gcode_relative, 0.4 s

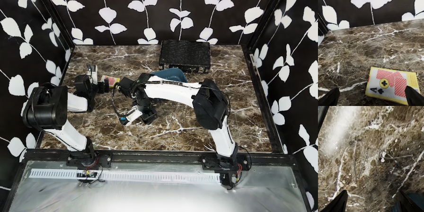R 180 57 87, -2 6 -100, 81 59 2, 69. L 403 324 80, 92 4 -40, -1 -99 -12, 95. Camera -193 -35 842, 50 3 -87, 3 -100 -2

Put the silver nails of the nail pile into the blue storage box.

T1 G91 G1 X-6.6 Y1.6 Z-36.2 A-0.8 B-0.1 C1.2 S69.1
